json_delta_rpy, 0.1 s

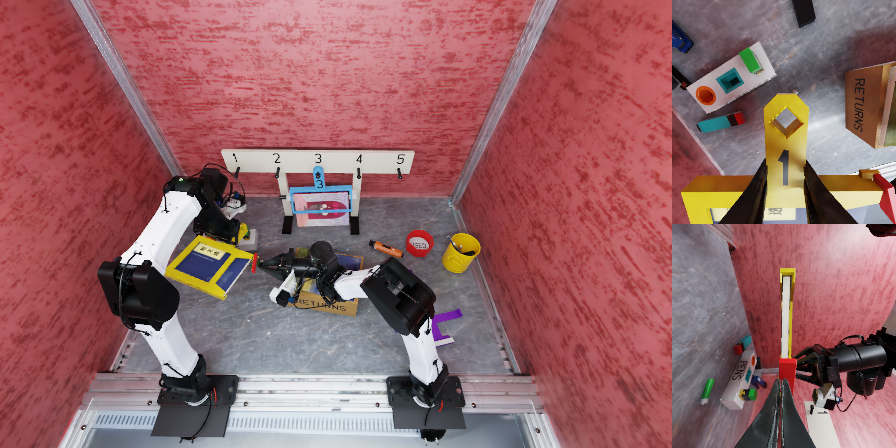R 280 143 192, 3 100 0, 7 0 100, 0. L 366 256 202, 13 -6 -99, -36 -93 1, 34. Camera -125 -63 881, 63 0 -77, 1 -100 0

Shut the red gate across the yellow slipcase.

{"right": {"position": {"x": -0.2, "y": -0.2, "z": -0.4}}, "left": {"grip": 0.00}}
